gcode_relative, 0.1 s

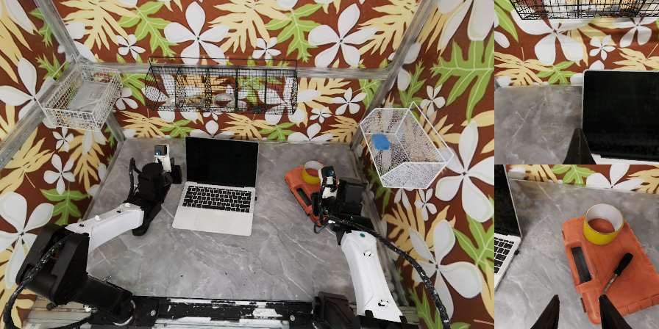R 334 -304 187, 75 13 -65, 17 -98 -1, 40. L 453 209 203, 97 0 -26, -1 -100 -1, 0. Camera -88 -75 888, 61 1 -79, 3 -100 0

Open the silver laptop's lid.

T1 G91 G1 X0.0 Y0.0 Z0.0 A0.0 B0.0 C0.0 S40.0
T2 G91 G1 X-5.3 Y6.3 Z3.6 A0.0 B0.6 C-0.2 S0.0
